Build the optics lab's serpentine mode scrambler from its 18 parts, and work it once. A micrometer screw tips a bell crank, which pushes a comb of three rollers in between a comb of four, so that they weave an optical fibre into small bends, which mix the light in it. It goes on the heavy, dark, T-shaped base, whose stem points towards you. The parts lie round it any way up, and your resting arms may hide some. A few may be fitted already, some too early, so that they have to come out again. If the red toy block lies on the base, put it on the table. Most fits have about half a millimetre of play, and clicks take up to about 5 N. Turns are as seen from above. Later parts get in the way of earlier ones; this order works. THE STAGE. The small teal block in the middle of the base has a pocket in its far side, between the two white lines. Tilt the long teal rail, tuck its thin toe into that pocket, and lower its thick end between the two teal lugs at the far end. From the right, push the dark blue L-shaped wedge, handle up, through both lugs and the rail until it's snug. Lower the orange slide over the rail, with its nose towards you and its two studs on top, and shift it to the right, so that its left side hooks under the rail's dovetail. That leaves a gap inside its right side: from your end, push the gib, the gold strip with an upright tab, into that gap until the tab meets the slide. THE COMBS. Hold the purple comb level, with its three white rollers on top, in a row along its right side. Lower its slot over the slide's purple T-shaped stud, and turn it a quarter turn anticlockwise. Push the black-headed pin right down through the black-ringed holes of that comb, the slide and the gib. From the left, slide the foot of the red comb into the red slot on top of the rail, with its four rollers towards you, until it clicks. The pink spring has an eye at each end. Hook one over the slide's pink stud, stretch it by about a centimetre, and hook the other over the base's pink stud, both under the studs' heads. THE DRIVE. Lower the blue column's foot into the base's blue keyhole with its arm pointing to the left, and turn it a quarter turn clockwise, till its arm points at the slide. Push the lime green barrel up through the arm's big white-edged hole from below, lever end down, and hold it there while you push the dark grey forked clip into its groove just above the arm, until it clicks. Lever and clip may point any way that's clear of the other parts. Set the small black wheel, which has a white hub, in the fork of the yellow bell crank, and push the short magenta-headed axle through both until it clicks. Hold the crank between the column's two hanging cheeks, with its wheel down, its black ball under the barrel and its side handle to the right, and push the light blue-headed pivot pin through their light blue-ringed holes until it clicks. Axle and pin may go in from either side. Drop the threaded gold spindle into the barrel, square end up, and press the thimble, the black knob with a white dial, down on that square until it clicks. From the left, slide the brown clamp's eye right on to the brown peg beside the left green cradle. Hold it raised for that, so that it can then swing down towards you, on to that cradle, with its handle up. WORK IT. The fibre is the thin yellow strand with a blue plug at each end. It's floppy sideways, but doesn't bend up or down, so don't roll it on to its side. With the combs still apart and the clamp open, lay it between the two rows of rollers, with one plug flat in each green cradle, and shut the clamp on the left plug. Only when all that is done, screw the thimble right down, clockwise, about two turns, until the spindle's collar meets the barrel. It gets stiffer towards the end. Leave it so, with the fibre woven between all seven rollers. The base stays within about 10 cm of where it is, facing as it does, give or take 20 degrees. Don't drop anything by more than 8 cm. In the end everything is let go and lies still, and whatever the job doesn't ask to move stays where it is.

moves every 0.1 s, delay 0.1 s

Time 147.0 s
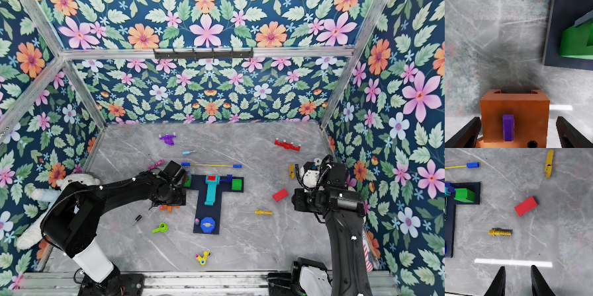C551 R557675338481587546598521500027 L447714358499597526600501501082

L498502503
L498500503
L498500502
L498500502
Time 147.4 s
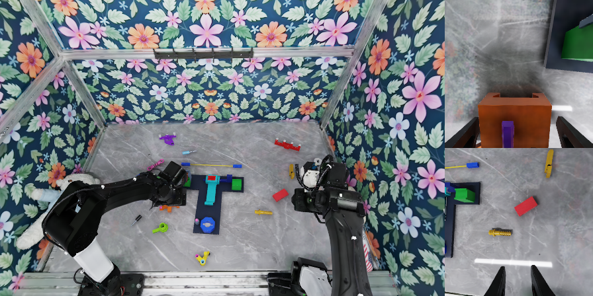C551 R557675338481587546598521500027 L447715358499596527600501502082

L497500501
L498500501
hold
hold
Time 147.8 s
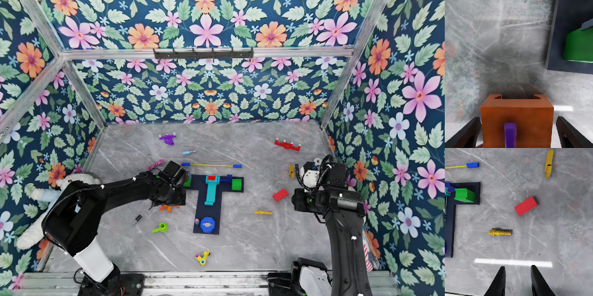C551 R557675338481587546598521500027 L446715358499596527600501501082

hold
L500500500499500500468
L500500500499500500468
L500500500499500500483
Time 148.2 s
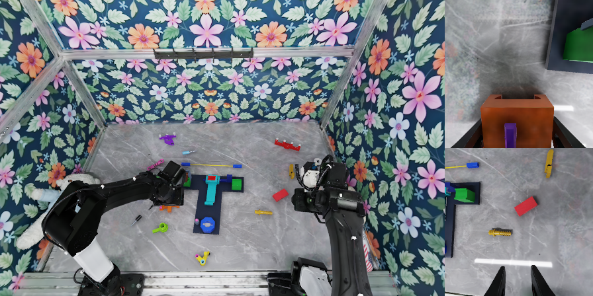C551 R557675338481587546598521500027 L446715358498596527600501501060

L500500500500500500491
L500500500500500500491
L500500500500500500491
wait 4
L501489500
L501478500
L506458501500500499490
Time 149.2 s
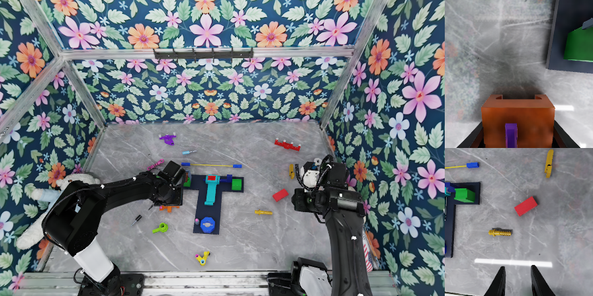C551 R557675338481587546598521500027 L446714358498597525600502500060

L511441503501501497490
L516426503502501496490
L517421499502502495490
L518423494500502496490
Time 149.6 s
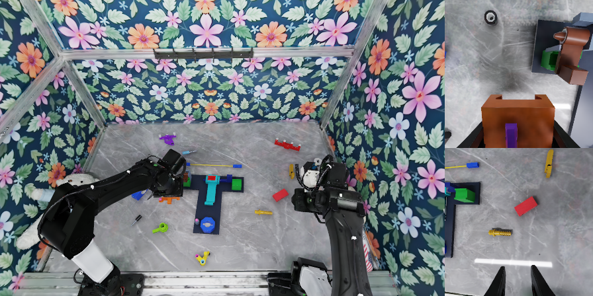C551 R557675338481587546598521500027 L449696362500596528600500500060

L519427490498502496490
L524431490497502495490
L528437491496501494490
L535463492495502494490
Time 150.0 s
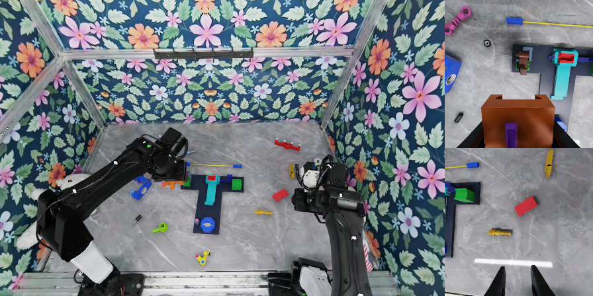C551 R557675338481587546598521500027 L458672364507595531600494496060

L539487492494502494490
L538501492494502494490
L535514496496501494490
L532520501498501492490
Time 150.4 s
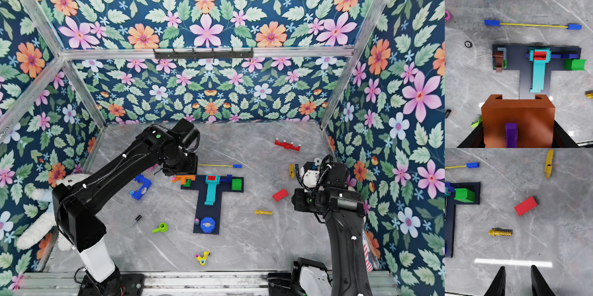C551 R557675338481587546598521500027 L469671364511596525599491493060

L531525503500500491490
L530533504501500492490
L530537505502500492490
L529538506503501492490
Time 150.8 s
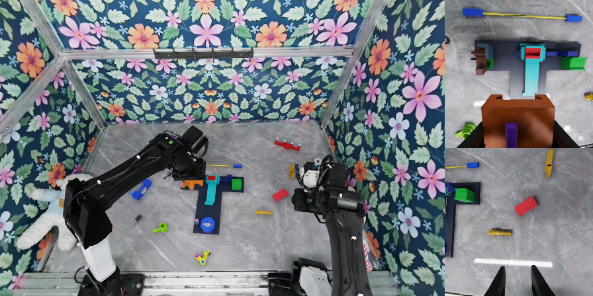C551 R557675338481587546598521500027 L474683363514597522599488492060

L527537508503500492490
L525535508504500491490
L524532508504500492490
L521520506504500492490
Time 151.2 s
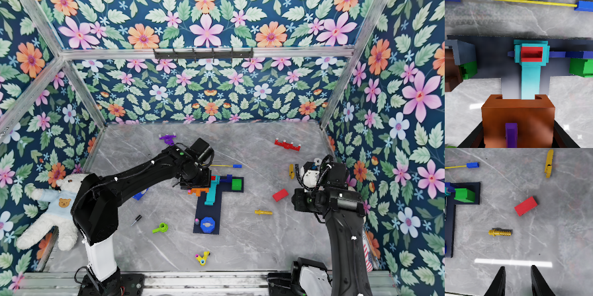C551 R557675338481587546598521500027 L477697364516596522599486492060

L519516507504500493490
L516513507504500493490
L514514506503499494490
L512514505502499495490
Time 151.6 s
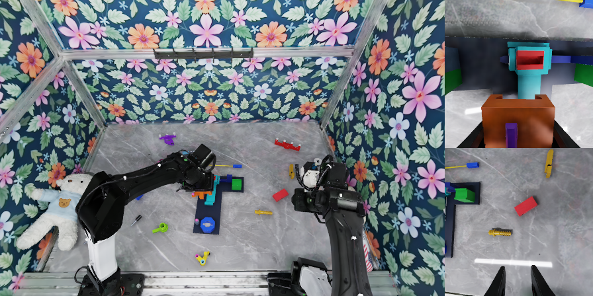C551 R557675338481587546598521500027 L480703366518595524598483491060

L511510504502499495490
L511506503502500496490
L511505503502500496490
L510506503501500496490
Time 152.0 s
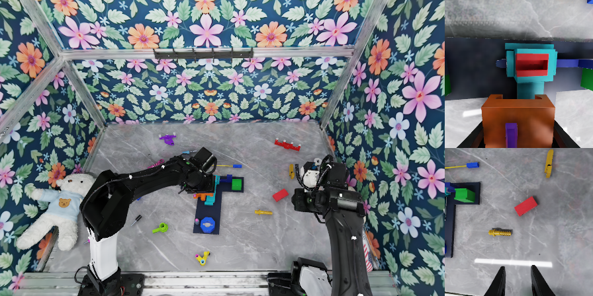C551 R557675338481587546598521500027 L481707367519595524598482491060

L509507502501500496490
L509507501501500497490
L509505500501500497490
L508502501501500497490
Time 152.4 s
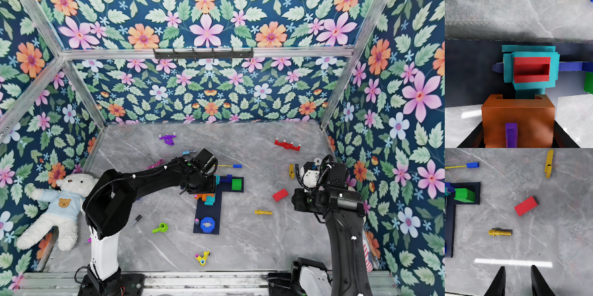C551 R557675338481587546598521500027 L481710367520595524598482491060

L507500500501500497490
L507499500501500497490
L507499499501500497490
L507499499
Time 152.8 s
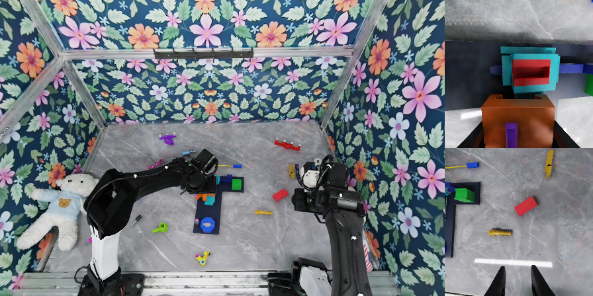C551 R557675338481587546598521500027 L482710368520595525598482491060

L506499499
L504498500
L503498500
L502498499
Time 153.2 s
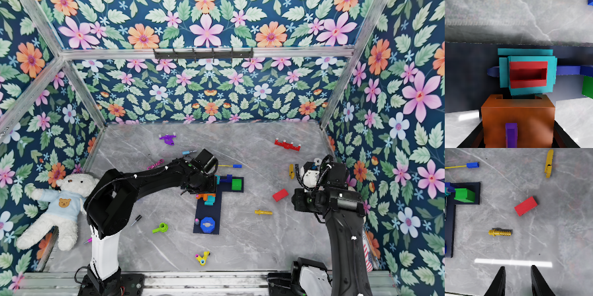C551 R557675338481587546598521500027 L483710368522594525598480491060

L501499499
hold
hold
hold
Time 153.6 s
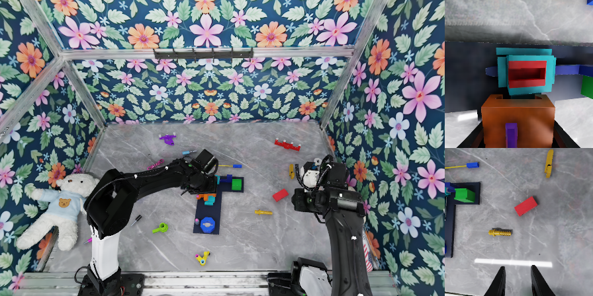C551 R557675338481587546598521500027 L483710368522594525598480491060

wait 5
L502498499
L503499499
L504499499
L504499500
L503500502
L503500503499500500490
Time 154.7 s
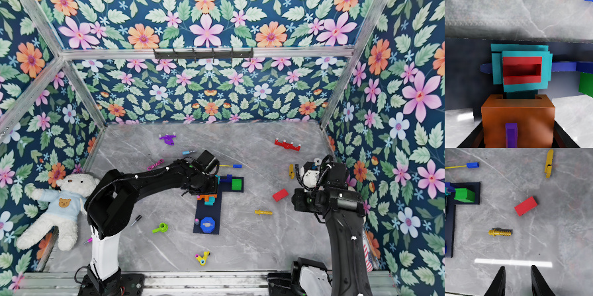C551 R557675338481587546598521500027 L484710367522594525597479491060

L504500503
L505500503
L505502502
L504504501
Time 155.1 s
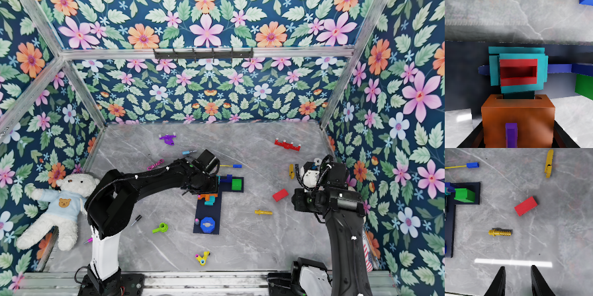C551 R557675338481587546598521500027 L485709367523594525597479491060

L504504501
L505503501
L505502502
L504502502
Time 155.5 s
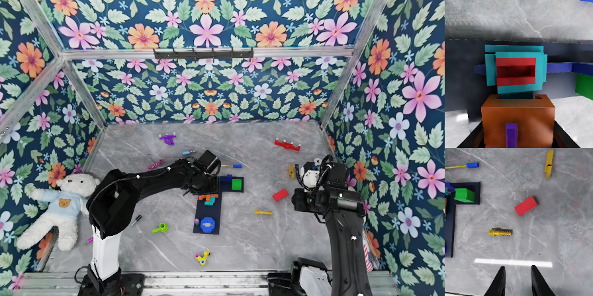C551 R557675338481587546598521500027 L485710367522594524597479491060

L503501502
L503501502
L503501502
L503501503
L503500502
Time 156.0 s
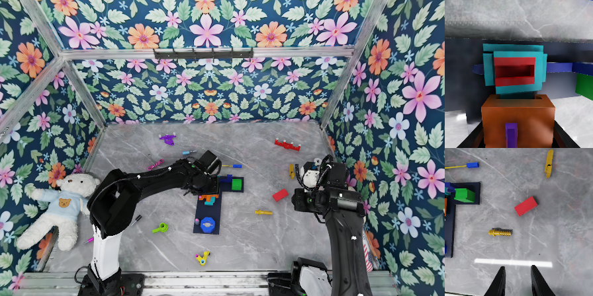C551 R557675338481587546598521500027 L486711367522595524597480491060

L502499502
L502500501
L502499501
L501499501
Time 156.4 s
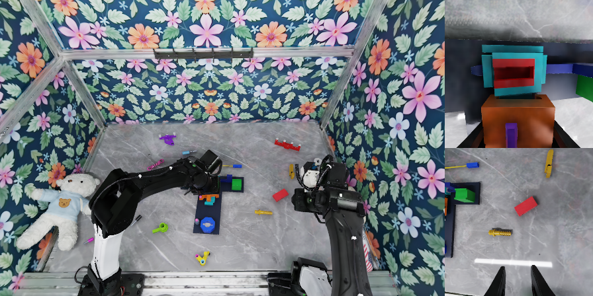C551 R557675338481587546598521500027 L486711367521595524598480491060

L501500501
L501500501
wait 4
L502500501501500505490
L502502502502499509490
L502502501502499512490
L500503500502499512490
L500503500501500511490
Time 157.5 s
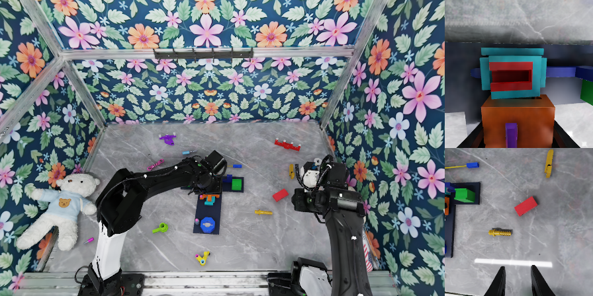C551 R557675338481587546598521500027 L487712368511596526599491491060

L500503499501500511490
L501502499501500508490
L502501498500500504490
L504499498
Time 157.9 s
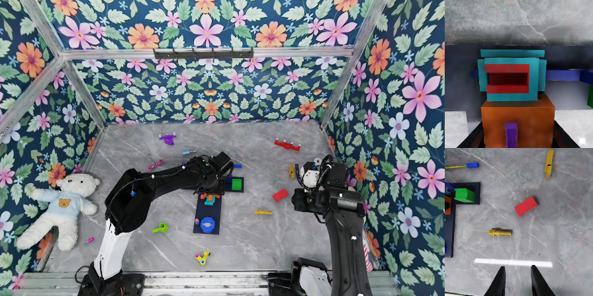C551 R557675338481587546598521500027 L487712368503596527600500491060

L506499498500501500490
L503499498
L501500499500500500490
L500499500
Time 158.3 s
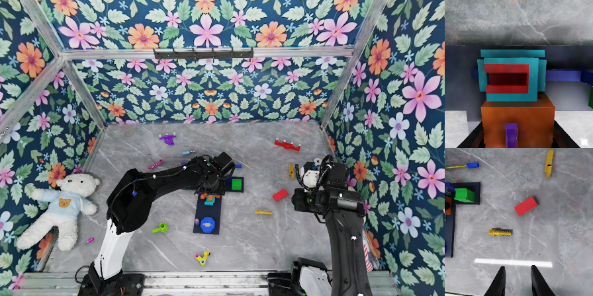C551 R557675338481587546598521500027 L487712368502596527600501491060

L501499500
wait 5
R500500500500500500505 L501499499500500500533
R500500500500500500505 L501499499500500500533
L499500499500500500521
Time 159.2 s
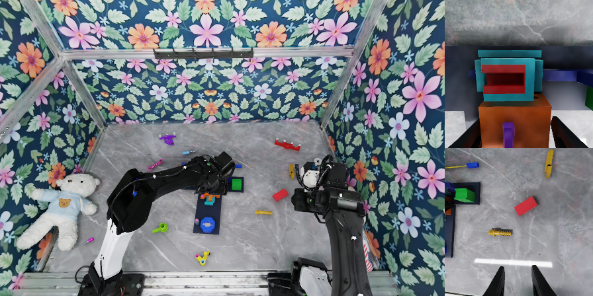C551 R557675338481587546598521500032 L489711368504596528600498491091

L493504497
L491504497498499503500
L491504497498499503500
L492504496498500503500
L493504496498500503500
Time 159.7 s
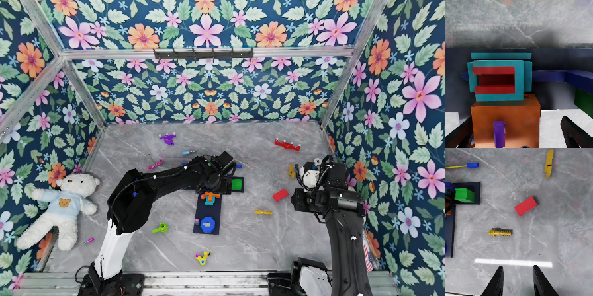C551 R557675338481587546598521500032 L490711368505596528600498491091

L494503497
L496502498
R504505512498501499500 L497498498
R507510523496503497500 L497494498
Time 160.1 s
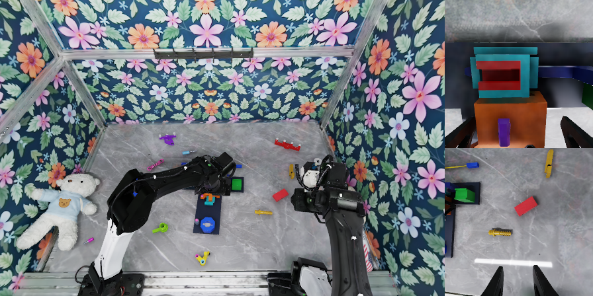C551 R557675338481587546598521500032 L488712367503597526600500491091

R511514536495504495500 L498491498
R513514544496505494500 L499488499
R514511546498506493500 L501485499
R515508547500506493500 L502480499
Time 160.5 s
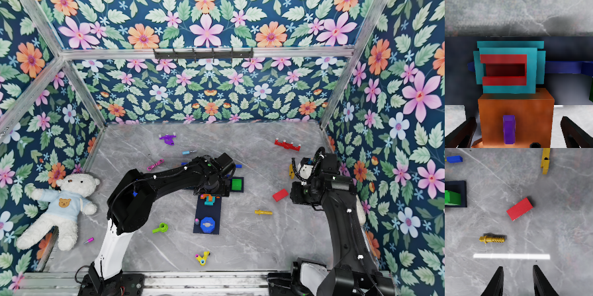C551 R560683348485592536598518495032 L487712366501597524600502491091

R514510547500506493500 L503475499503500499500
R514513547499506493500 L503470501504500498500
R514515545498506493500 L500460501505499496500
R513516545498505493500 L497453500506499495500
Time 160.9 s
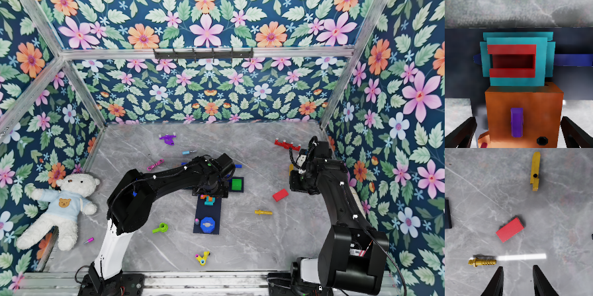C551 R564689360491594532599513490032 L485711364498597522600504491091

R513517544498505493500 L493449499506499494500
R512517541498505493500 L482453495506499493500
R511517538498505494500 L471461491505500493500
R511517536498505494500 L464466490505500493500
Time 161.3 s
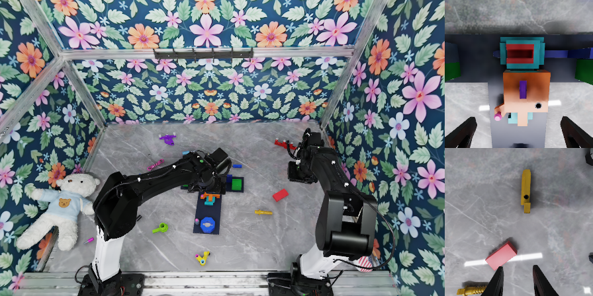C551 R567696372497596528599507485032 L480699361502597526600500492091

R508512527499504495500 L476471498506501492500
R506513519500503496500 L480472500507502491500
R504513514500502497500 L479474498507503490500
R503516515500501497500 L471474495507503489500
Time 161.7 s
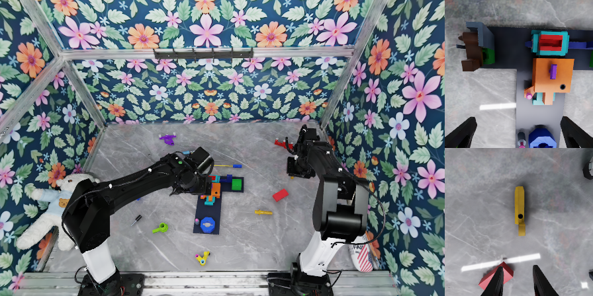C551 R570700378501596527598504482032 L469694358506596528600496493091

R502515513 L479474498507503490500
R502509510 L481473500508504489500
R501502508 L480475499508504489500
R501500507 L470477494507504489500
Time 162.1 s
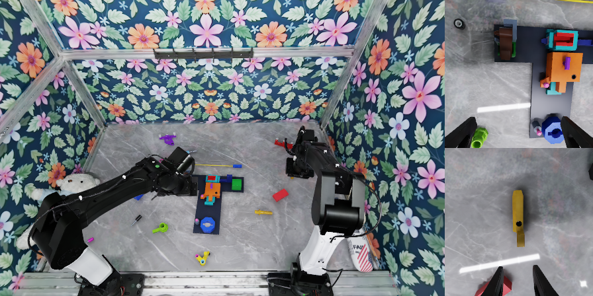C551 R570704380502597526598503482032 L458689355513594531599489493091

R500500505 L478477497507504491500
R500500505 L480476498508505490500
R500501504 L478478497508505490500
R500501502 L469480493507504490500
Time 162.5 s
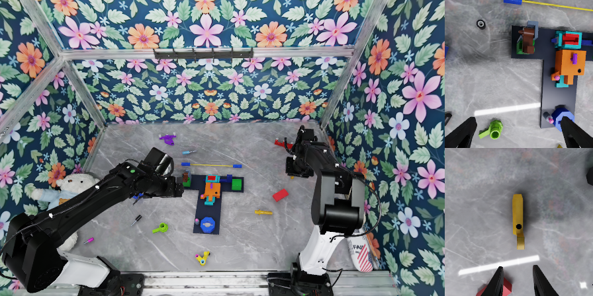C551 R570704381503596527598502482032 L447685353519592534598482494091

L479480496508505492500
L480480494508506492500
L477483491507507492500
L469483490507506491500
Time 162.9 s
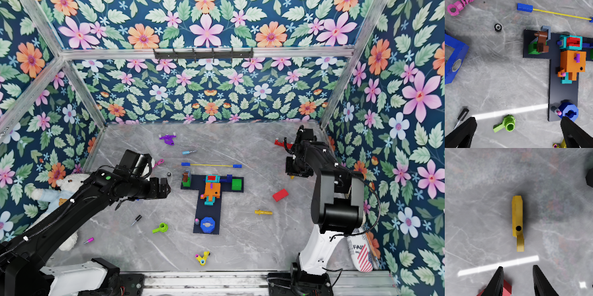C551 R570704381504596527598501482032 L437681351524589539597476494091

L478483492507506492500
L485484492507508493500
L489488492505509494500
L488489492505507494500
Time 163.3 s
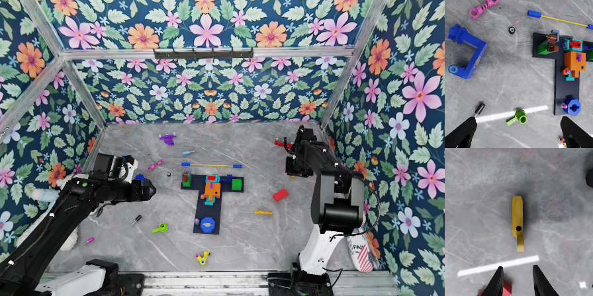C551 R570704381504596527598501482032 L427678348529586542595471493091

L490488494506507494500
L496489495506507495500
L498490496506507496500
L499491497505506496500
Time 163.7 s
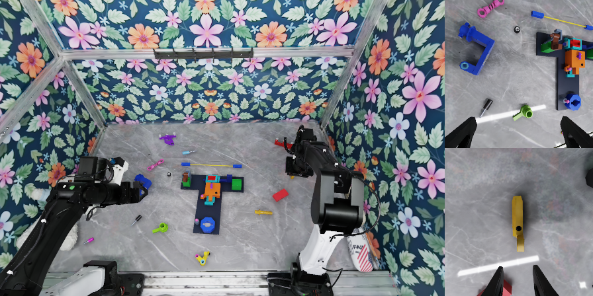C551 R570704381504596527598501482032 L422677346533584543594468491091

L498491498505505496500
L497490499505505496500
L497490499506505497500
L498490499506505497500
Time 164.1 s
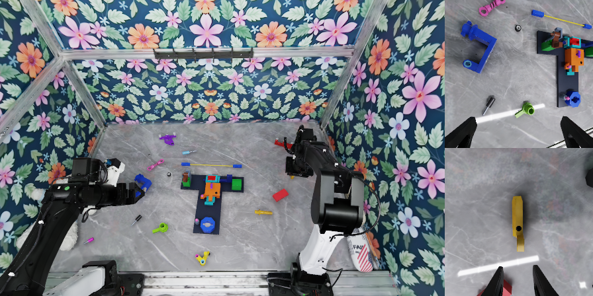C551 R570704381504596527598501482032 L419677345534584542594466491091

L502490500506505497500
L504491500506505497500
L505491501505504498500
L504491502505504498500
